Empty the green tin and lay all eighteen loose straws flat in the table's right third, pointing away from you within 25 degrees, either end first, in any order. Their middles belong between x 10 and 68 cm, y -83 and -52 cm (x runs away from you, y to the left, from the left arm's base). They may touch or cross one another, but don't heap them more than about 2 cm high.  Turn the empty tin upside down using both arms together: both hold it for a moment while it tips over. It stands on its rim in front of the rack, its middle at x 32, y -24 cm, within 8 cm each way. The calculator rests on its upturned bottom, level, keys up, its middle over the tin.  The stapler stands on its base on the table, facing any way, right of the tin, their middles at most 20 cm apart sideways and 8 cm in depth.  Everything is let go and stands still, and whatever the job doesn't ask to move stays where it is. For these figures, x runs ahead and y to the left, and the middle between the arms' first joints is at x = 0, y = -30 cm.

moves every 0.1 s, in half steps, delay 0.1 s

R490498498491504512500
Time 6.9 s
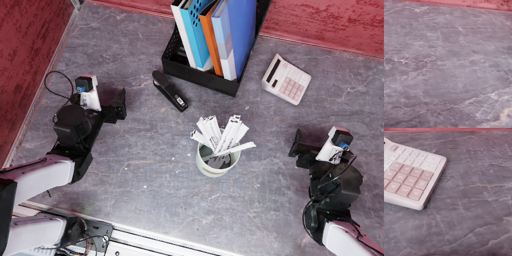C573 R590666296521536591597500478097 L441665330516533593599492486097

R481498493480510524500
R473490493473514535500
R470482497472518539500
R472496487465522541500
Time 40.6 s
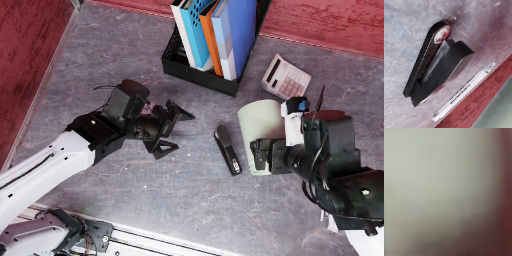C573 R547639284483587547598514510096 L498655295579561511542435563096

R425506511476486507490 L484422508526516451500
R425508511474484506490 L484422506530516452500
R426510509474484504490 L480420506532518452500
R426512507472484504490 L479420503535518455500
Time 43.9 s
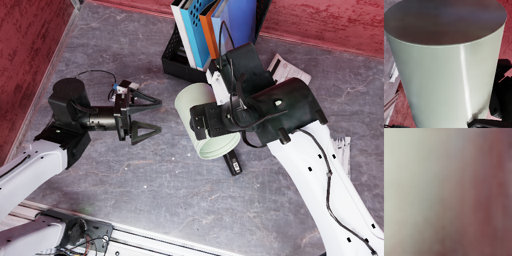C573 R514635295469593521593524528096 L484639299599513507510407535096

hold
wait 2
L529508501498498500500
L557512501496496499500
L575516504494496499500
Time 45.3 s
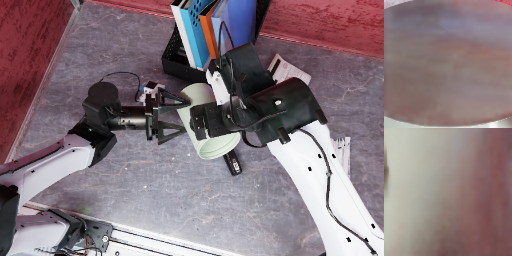C573 R514635295469593521593524529096 L500642300599513507510408537096

L520504511
L522506509
L524506510
L520506509
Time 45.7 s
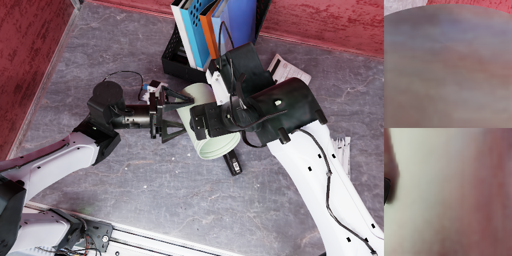C573 R514635295469593521593524529096 L503642301599513507509408537096

L515504508
L509502506
L507502504
L507502504
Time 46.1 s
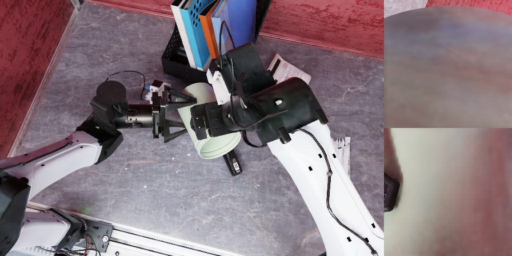C573 R514635295469593521593524529096 L504643302599513507509408537097

L507502504
L507502504
R497498497 L505502503
R495498497
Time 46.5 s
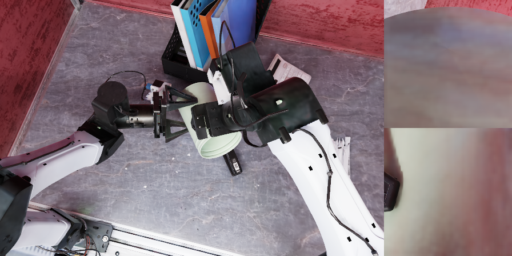C573 R515635296470593521593523528096 L504643302599512508508408537097

R493498496
R493498496
R493498496
R493498496
R493498496
R493498496
R495498497
R495498497
R495498497
R495498497
R495498497
R495498497
R495498497
R495498497
R495498497
R495498497
R495498497 L500500500500500500480
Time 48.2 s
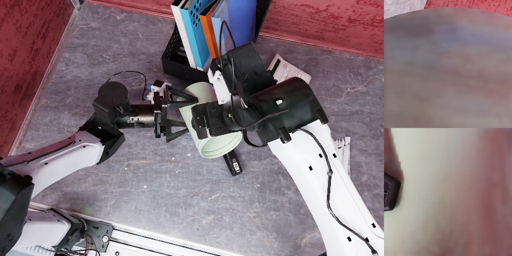C573 R515635296471593521593523528096 L505643302599512508508408537097

R495498497 L500500500500500500480
R495500497 L500500500500500500481
R495500497 L500500500500500500481
R495500497 L500500500500500500481
R495500497
R497500497
R497500497505500505490 L500498500505500503490
R497500495511500507490 L500496500511500505490
